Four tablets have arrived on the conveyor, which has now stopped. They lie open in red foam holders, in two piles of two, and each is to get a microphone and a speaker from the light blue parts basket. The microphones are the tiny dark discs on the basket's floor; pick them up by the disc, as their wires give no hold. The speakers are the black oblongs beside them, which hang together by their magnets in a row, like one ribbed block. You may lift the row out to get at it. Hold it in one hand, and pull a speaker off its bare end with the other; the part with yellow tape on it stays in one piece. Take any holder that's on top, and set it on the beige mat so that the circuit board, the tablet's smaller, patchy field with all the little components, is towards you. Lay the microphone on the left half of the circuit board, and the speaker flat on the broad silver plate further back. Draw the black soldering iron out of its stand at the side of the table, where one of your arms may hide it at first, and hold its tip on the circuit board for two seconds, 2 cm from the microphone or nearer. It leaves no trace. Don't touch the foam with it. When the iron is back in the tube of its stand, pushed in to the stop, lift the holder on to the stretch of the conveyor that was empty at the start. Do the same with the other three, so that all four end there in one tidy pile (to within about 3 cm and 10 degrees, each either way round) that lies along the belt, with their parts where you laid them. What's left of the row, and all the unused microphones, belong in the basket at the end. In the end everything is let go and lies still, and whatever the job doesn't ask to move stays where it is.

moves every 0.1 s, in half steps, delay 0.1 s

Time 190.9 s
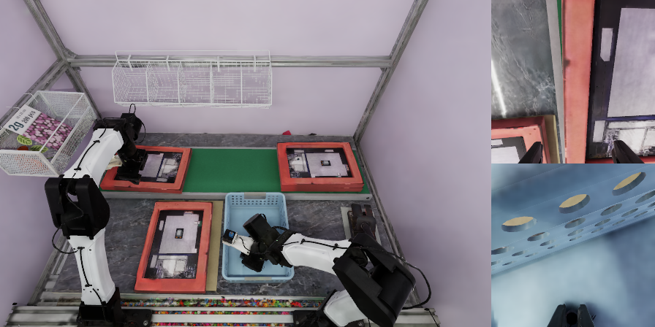C551 R497716325453586517535500594008 L405688386490599508506493600056

hold
hold
R510496492496500495500
R516490484493500491500
R514462488496500495500
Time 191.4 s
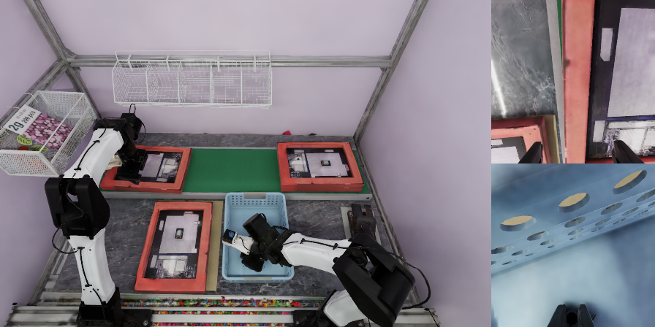C551 R498716325454587516535501594008 L405688386490599508506493600056

R510432492
R495422504506500506500
R482430515510500511500
R488460509508500507500
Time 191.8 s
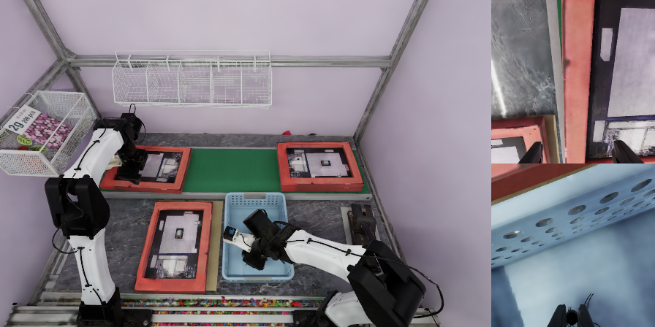C551 R498707325455588516535501594008 L405688386490599508506493600056

R493478503
R492480505504500505500
R490478505505500508500
R487478506505498508500
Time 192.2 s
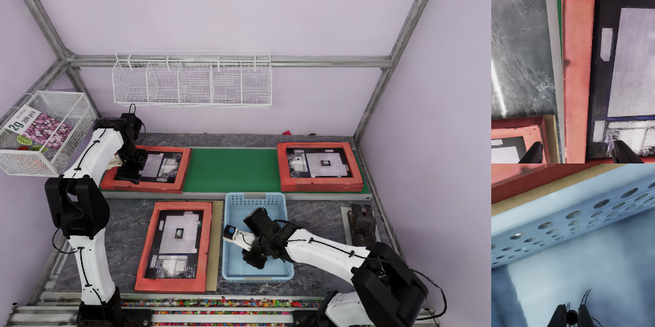C551 R499708324457589516536501593008 L405688386490599508506493600056

R486476508507500509500
R486478508505500508500
R490482505505498508500
R492490502504498505500
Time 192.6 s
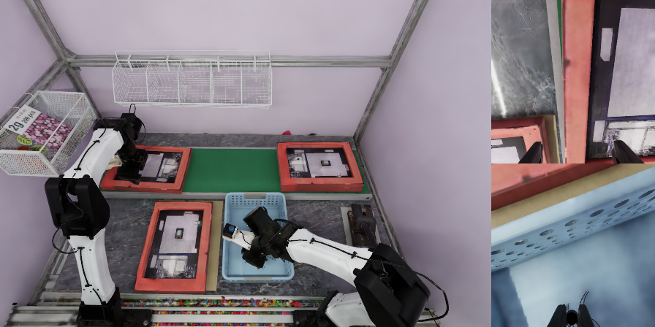C551 R498705325455587517536500593008 L405688386490599508506493600056

R495496501
R496498500
hold
hold
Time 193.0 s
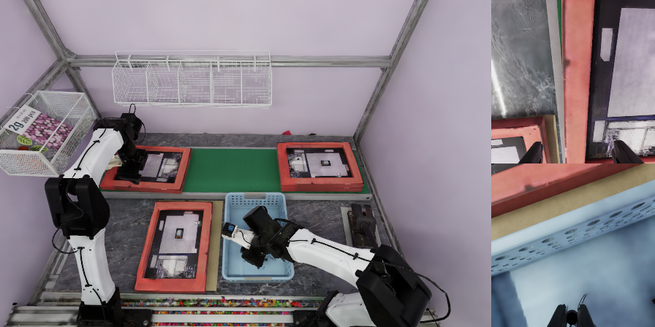C551 R498704325454587518536499593008 L405688386490599508506493600056

hold
R509494489493500496500
R520484482489502491500
R501442487491508492500
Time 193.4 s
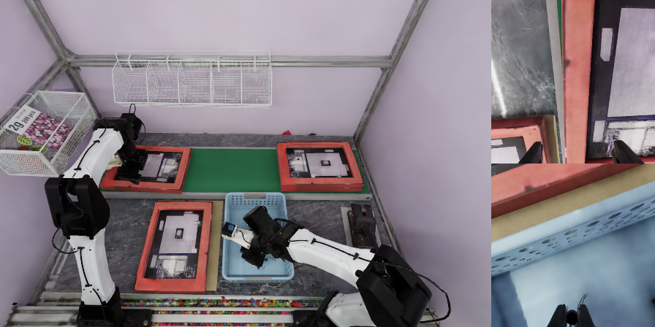C551 R498704325455587517536500593008 L405688386490599508506493600056

R481404496496512495500
R425410501502514501500
R387440502502516504500
R367502493498514499500
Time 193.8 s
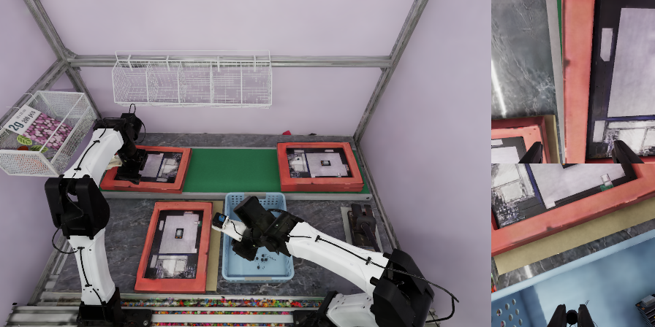C551 R485686325449584520536499593008 L405688386490599508506493600056

R364544493497516493500
R368558495498516492500
R364552498500516496500
R360544500503514499500
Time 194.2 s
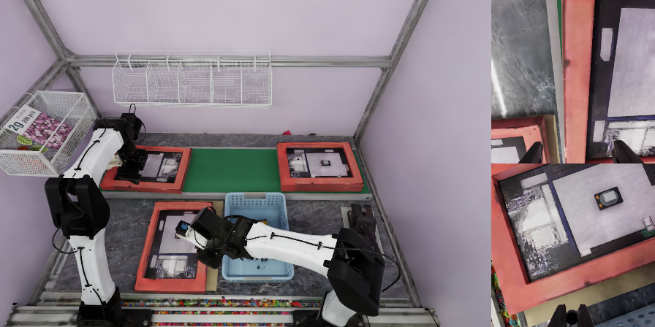C551 R461694319453587517536501593008 L405688386490599508506493600056

R358546499503514499500
R369552501504512500500
R380558503504510500500
R430564507504508498500
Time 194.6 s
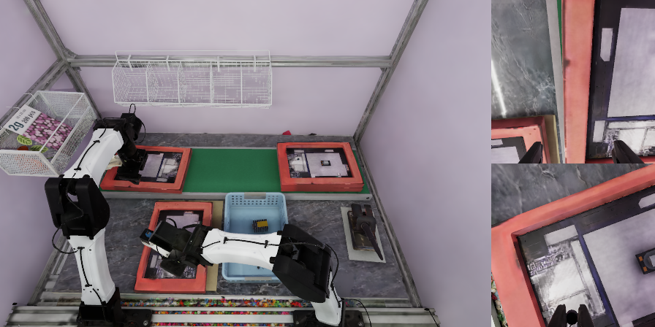C551 R438701317451586518536502593008 L405688386490599508506493600056

R467562513504506498500
R501560514503506495500
R511558513502506492500
R516558512501506491500
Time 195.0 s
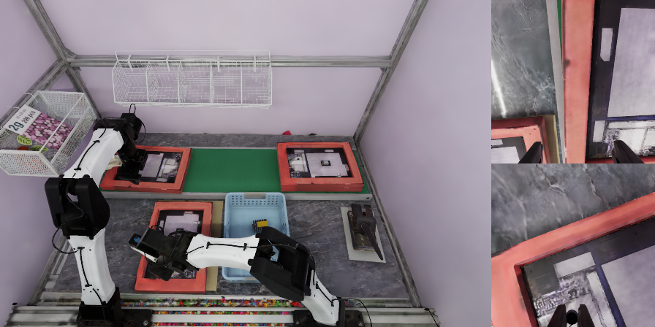C551 R433705317450585518536502593008 L405688386490599508506493600056

R519552511502506489500
R517544510502506489500
R516538512502506492500
R516538512502506492500
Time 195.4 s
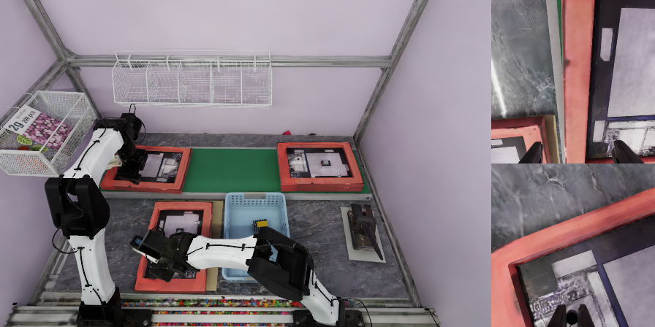C551 R433707316450585518536502593008 L405688386490599508506493600056

R516538512502506492500
R513532510501506491500
R509522508501504494500
R504508505
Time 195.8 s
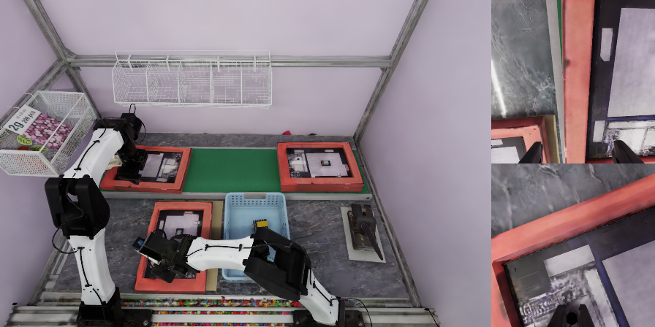C551 R435712317454587519538500593008 L405688386490599508506493600056

hold
hold
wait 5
R504498500499502497529
R506498501499502497529
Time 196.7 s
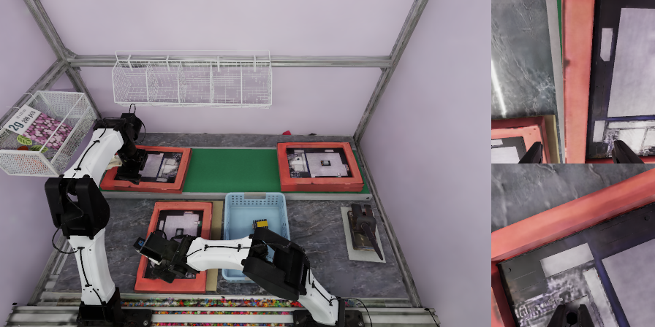C551 R435712318455587521539498592019 L405688386490599508506493600056

R510490492496498495517
R511484481492496493500
R511428481494494499500
R509374482495494504500
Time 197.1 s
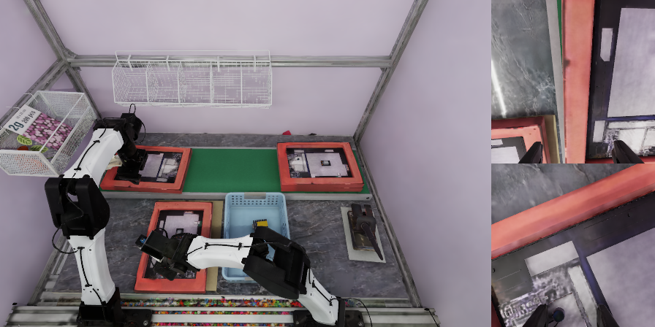C551 R437712319457588522541497591036 L405688386490599508506493600056

R524344507498496511500
R534328532501498517500
R572370562501504514500
R602418587499506509500
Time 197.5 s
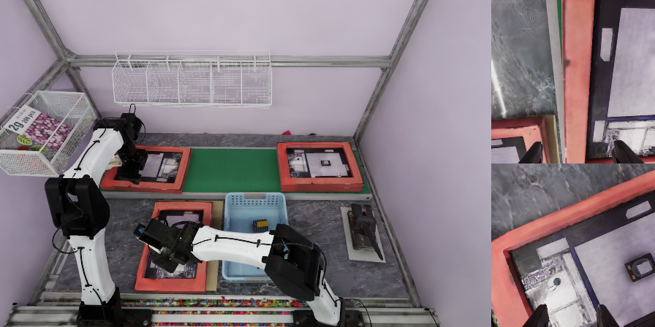C551 R442691324455586525544497590036 L405688386490599508506493600056

R622458592497508501500
R629478584495506497500
R621474577494504499500
R620466576495502501500
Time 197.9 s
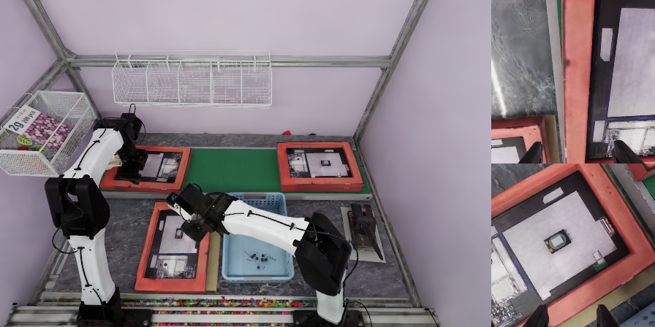C551 R464688344461587530555496584036 L405688386490599508506493600056

R621460575496502502500
R621462570498502503500
R628466555498504503500
R631468541497504505500
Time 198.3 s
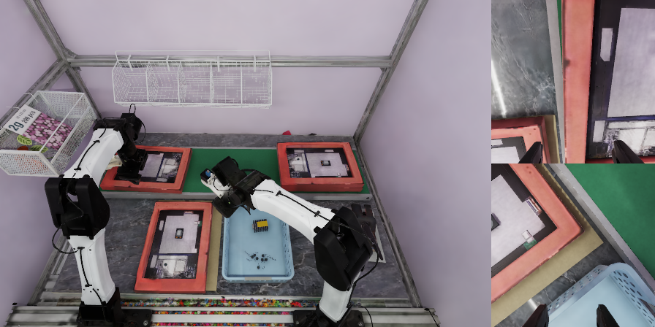C551 R487685361466588534564495577036 L405688386490599508506493600056

R639468520497504505500
R643466506499506506500
R642470492500506507500
R640472484499504509500
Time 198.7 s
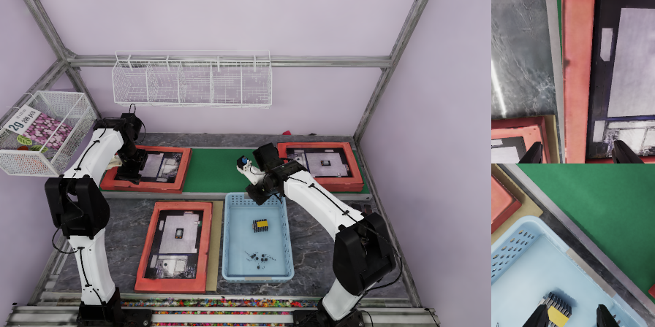C551 R515682367472589537574495567036 L405688386490599508506493600056

R640474481499504509500
R638474480499506509500
R634476466502508508500
R630476454504508509500
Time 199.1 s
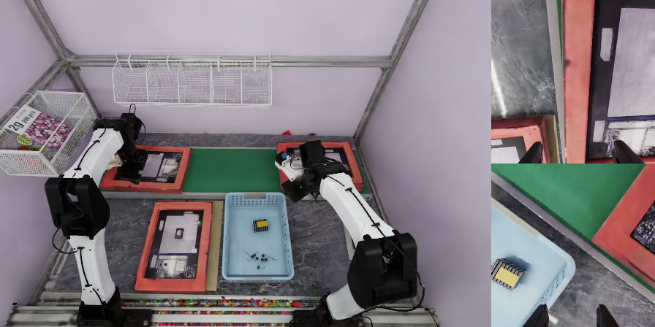C551 R543680367478589540583495556036 L405688386490599508506493600056

R621478430507508509500
R616478420508510510500
R605482407510510511500
R600482404513510510500
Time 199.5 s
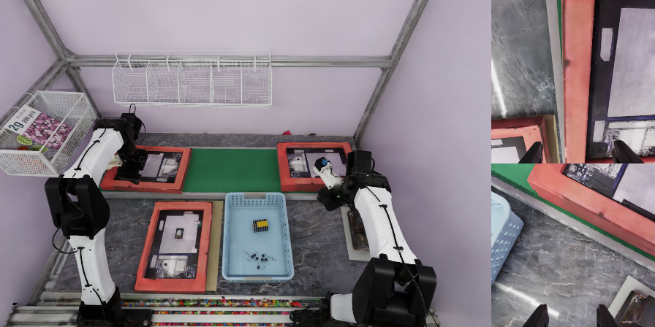C551 R570678356485588545591494541036 L405688386490599508506493600056

R589484395514512508500
R577486390516514508500
R559490379520518505500
R544492372522520502500
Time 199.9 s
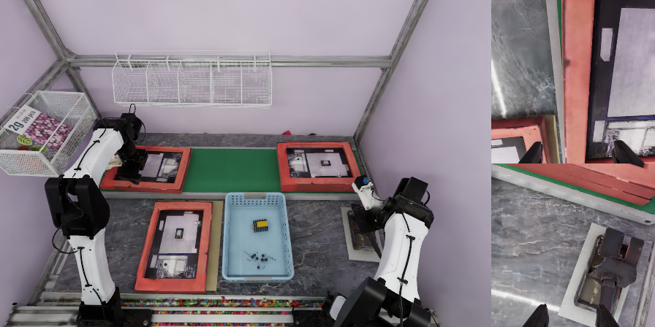C551 R591678337496586551597492521036 L405688386490599508506493600056

R536494374524522498500
R532492384526524495500
R515512425521516501500
R497528463516506505500
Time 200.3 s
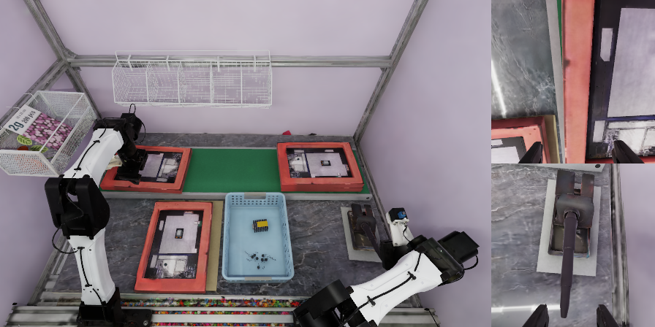C551 R602679313515582555599487493036 L405688386490599508506493600056

R480520502513492505500
R483504513512492503500
R489488519514492499500
R487488518514492499500
